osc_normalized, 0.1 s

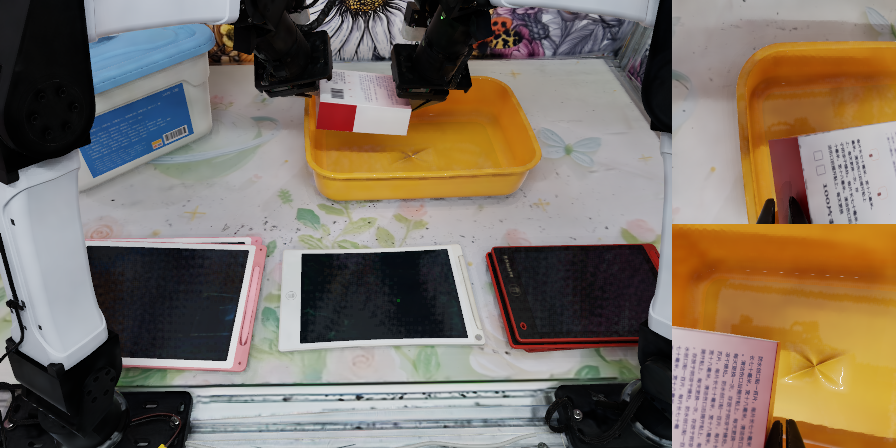R 422 -75 122, 36 19 -91, 14 -98 -15, 4. L 429 72 144, 50 -26 -82, -10 -96 24, 9. Camera -196 42 547, 67 0 -75, -1 -100 -1

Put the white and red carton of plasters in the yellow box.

[0.018, -0.053, -0.009, 0.000, -0.001, -0.004, 0.90, 0.015, -0.056, -0.014, 0.001, 0.008, -0.007, 0.82]
